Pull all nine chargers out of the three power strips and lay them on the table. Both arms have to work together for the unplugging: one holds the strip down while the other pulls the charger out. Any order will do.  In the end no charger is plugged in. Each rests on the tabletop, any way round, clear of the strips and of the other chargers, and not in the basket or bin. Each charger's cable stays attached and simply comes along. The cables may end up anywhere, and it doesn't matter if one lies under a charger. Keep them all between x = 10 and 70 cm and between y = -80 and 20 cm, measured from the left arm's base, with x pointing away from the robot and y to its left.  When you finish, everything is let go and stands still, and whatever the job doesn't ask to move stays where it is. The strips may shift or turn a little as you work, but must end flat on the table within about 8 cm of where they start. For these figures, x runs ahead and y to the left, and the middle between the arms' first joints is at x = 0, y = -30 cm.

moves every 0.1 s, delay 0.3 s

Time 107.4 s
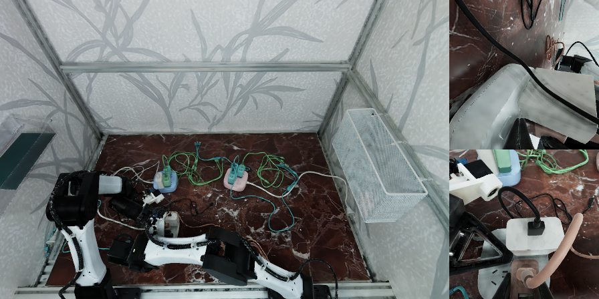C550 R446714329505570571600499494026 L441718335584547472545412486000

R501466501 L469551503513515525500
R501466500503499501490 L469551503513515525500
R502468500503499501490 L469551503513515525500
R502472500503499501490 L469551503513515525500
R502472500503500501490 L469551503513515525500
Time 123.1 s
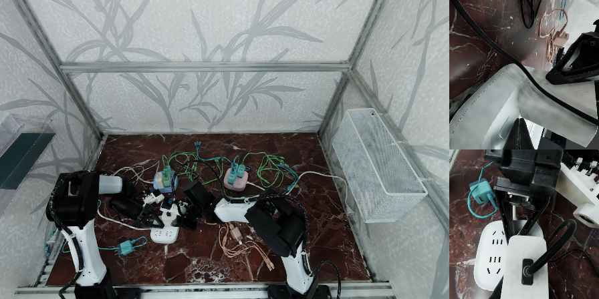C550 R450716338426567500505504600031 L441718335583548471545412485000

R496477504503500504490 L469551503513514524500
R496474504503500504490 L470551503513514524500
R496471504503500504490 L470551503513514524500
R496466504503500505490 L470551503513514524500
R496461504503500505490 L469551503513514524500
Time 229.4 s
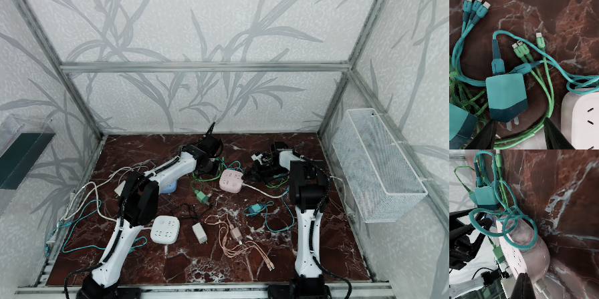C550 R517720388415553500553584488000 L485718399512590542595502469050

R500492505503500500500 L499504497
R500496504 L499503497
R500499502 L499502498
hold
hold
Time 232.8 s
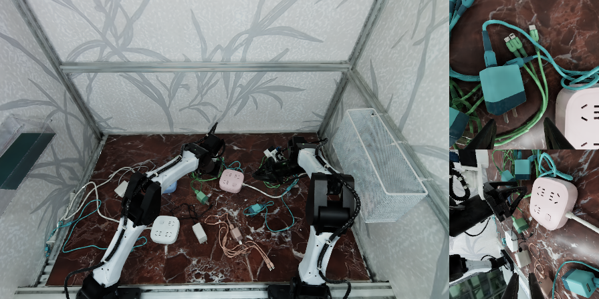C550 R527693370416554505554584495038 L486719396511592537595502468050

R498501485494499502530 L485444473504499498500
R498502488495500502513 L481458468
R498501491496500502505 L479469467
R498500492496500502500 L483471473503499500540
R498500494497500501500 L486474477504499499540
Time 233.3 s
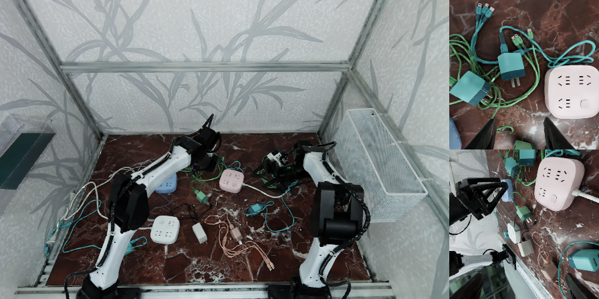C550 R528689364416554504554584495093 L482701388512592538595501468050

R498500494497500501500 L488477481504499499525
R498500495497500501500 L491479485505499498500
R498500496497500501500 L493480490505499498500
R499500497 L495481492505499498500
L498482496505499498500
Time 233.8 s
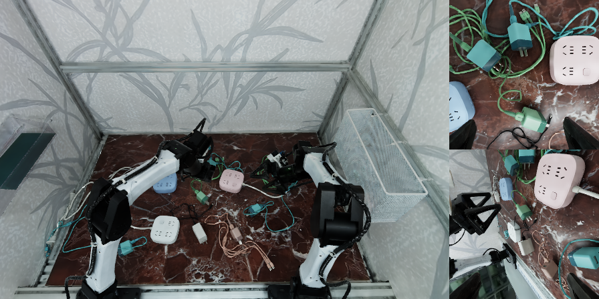C550 R528689363416554503554584494093 L475696378511593536595502468094

L497484496505499498500
L496485494505499498500
L495484493505499498500
L495482493505499498500
L498482496506499497500
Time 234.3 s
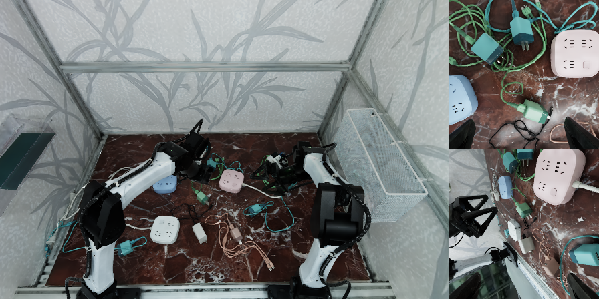C550 R528689362416554502554584492093 L474695376511593536595502468094

L499484498505499498500
L500486500505499498500
L501486501505499498500
L501486501505499498500
L501486501505499498500
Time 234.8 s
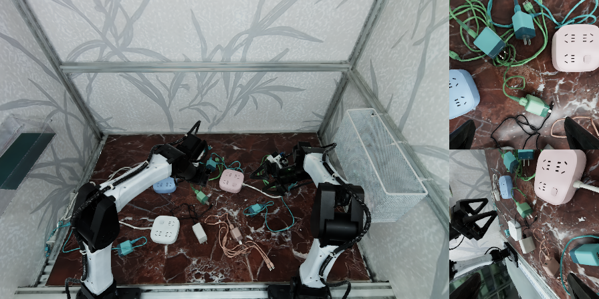C550 R528689362416554502554584492093 L472694373511592536595502468094

L501488500504499498500
L500491500503499499500
L500497500
hold
L499503500
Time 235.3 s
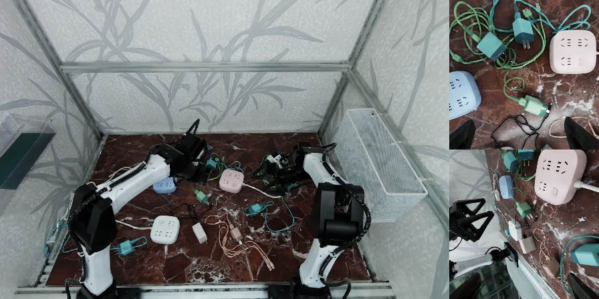C550 R527689362416554502553584492093 L472691373512591540595501468094

L500502500
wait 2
L500504503501495500500
L500506506503491500500
L499512515506485501465
L498518522508480501465
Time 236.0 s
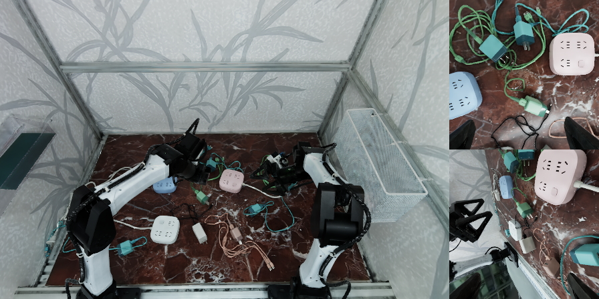C550 R527689362416554502553584492093 L472690374512590541595502469094

L497524529509476501482
L496532533509474502500
L495534534509473502500
L495530535510473502500
L495523537512473501500
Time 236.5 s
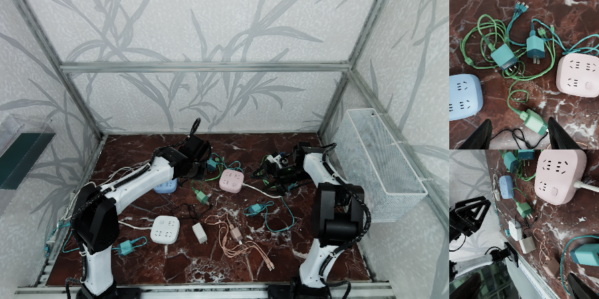C550 R527689362416554502553584492093 L472695380501586551600504491059

L495519538514472500500
L493520536514472501500
L491524534513472501500
L489526531510476502500
L486528529508480502500
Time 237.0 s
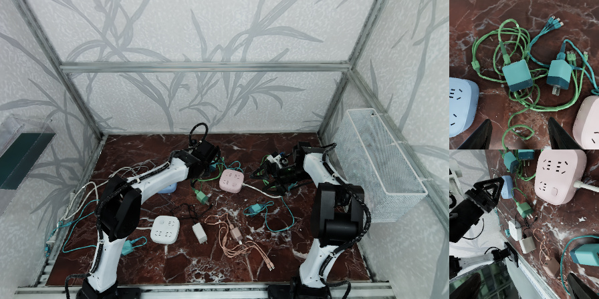C550 R527689362416554502553584492093 L471706392482580558597505523059

L483527526505487503500
L482526523503492503500
L483520519501495503500
L486516517501496503500
L490513514501498503500
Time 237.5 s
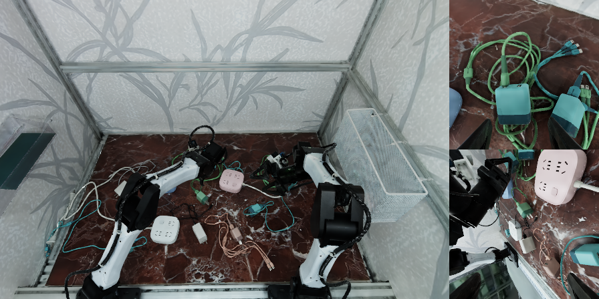C550 R527689362416554502553584492093 L470714401471574560591502542059

L493511510500499503500
L492511507499499503500
L492511506499499504467
L492510505499499504467
L492511505499499504482
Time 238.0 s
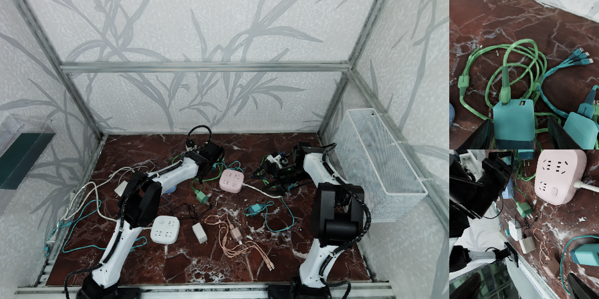C550 R527689362416554502553584492093 L468717405469573561589500545059

L492510505499499503487
L493510504498499503487
L493508502498499503487
L494507500
L494507498
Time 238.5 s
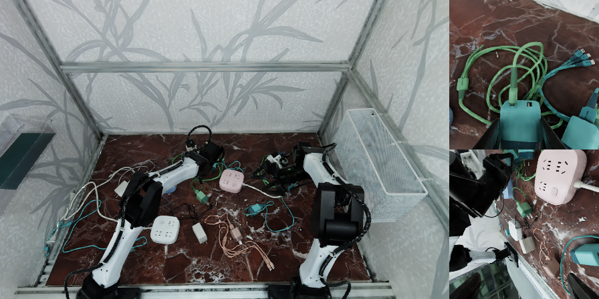C550 R527689362416554502553584492093 L467718406468572561589501545040

L495504497
L495501497
L495496497
L495491497
L496487497
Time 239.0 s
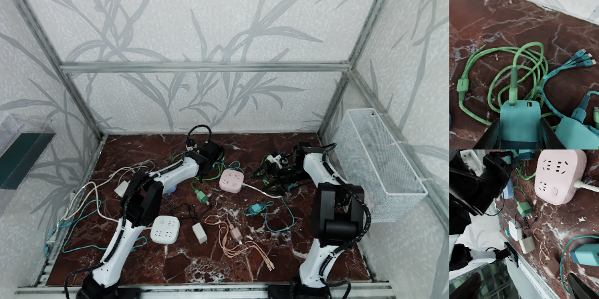C550 R527689362416554502553584492093 L467718407468572561589501545040

L499483497
L502484497
L505486497
L506488497
L506488498
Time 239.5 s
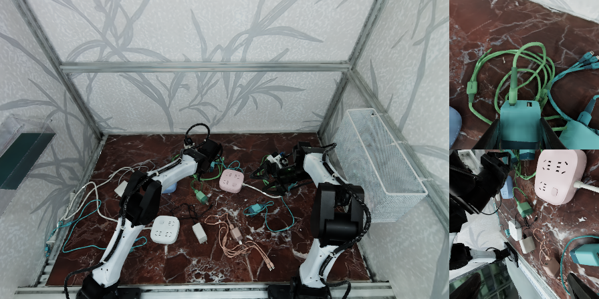C550 R527689362416554502553584492093 L464716407465573559588504547040

L506488498
L506488499
L506489500
L504489500502501498490
L504490501502501498490
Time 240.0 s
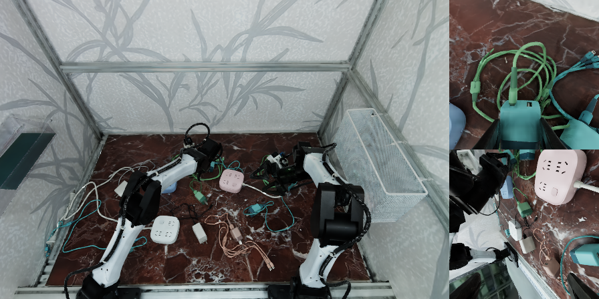C550 R527689362416554502553584492093 L464716406465573558588506547040

L504491500
L504491500
L504491500
L503493500
L502496501
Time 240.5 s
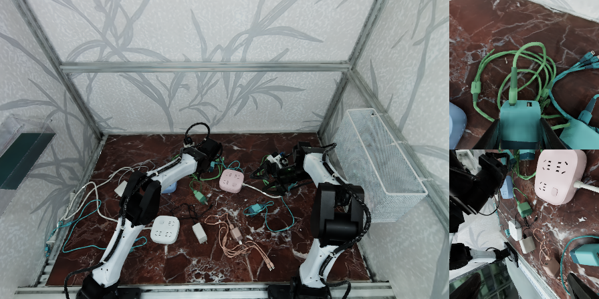C550 R527689362416554502553584492093 L464715406465573558588506546040

L500500500
L499504500
L499505499
L500503500
L500502500
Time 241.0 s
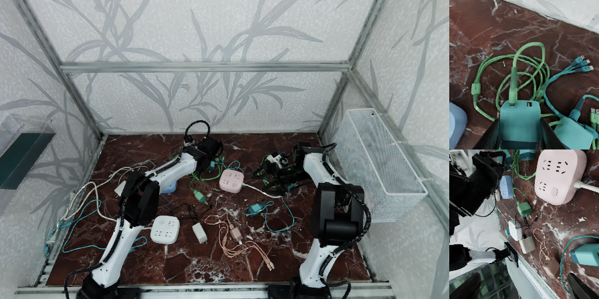C550 R527689362416554502553584492093 L465713407466573560589503546040

L500502500
L500502500
L500502500
L500502500
L500502500
hold
L497501502498502499490
L494501503496504499490
L487502508492509497490
L478503513489511496490
L471504517488513495490
L470504519487514495490
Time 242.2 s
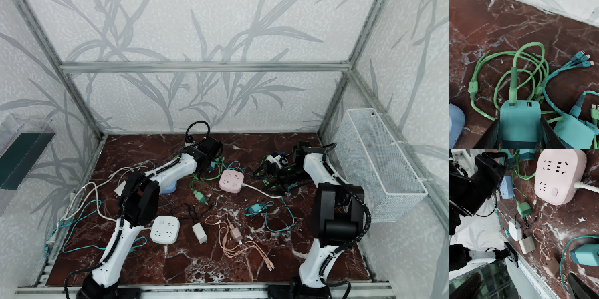C550 R527689362416554502553584492093 L465714407470575558591504542040

L476508517488516495490
L483509514489516495490
L490513510490514496490
L495519506491511497490
L498524504492509498490
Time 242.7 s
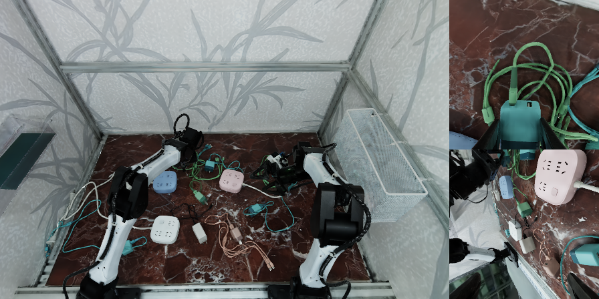C550 R527689362416554502553584492093 L452716414482585550596503529040

L498530500492507499490
L497530500492505500490
L496527501494503500490
L497523501495502500490
L498523500496502500490
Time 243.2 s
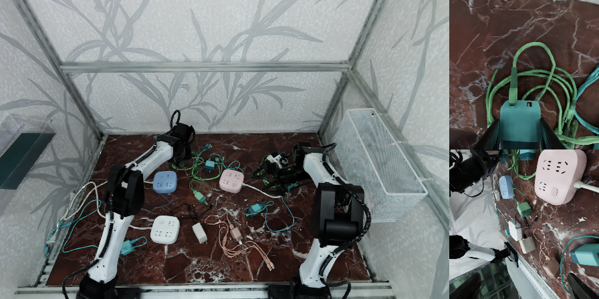C550 R527689362416554502553584492093 L450718416490588547598501519040

L498524500496501500490
L498525500496501500490
L498525500496500500523
L498524500497500500523
L499522500497500500517
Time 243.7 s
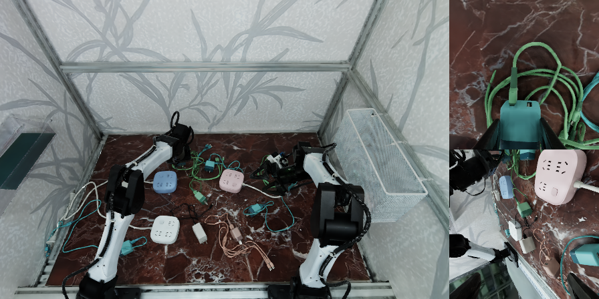C550 R527689362416554502553584492093 L450719416491589545598502517040

L499521500
L498521499497500500500
L499522499496500500500
L498520499496500500500
L498515498
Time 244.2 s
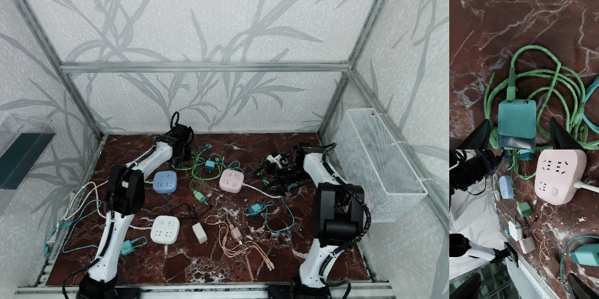C550 R527689362416554502553584492093 L450720416491589546598501517062

L499504500
L500496501
L500496501
L499497501
L499498499
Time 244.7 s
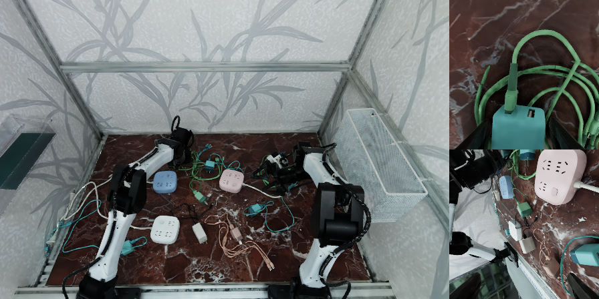C550 R527689362416554502553584492093 L449726416491590542598502517062

hold
hold
hold
hold
hold
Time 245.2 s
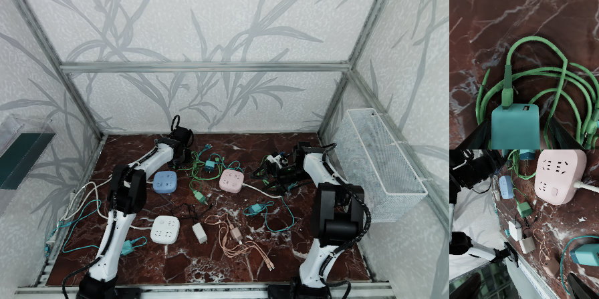C550 R527689362416554502553584492093 L449725416491590542598502517062

L500494498
L500488496
L500472490
L501457484
L500441474
L500429468
L499429460504500499500
L499436453504500499500
L499455456503499500532
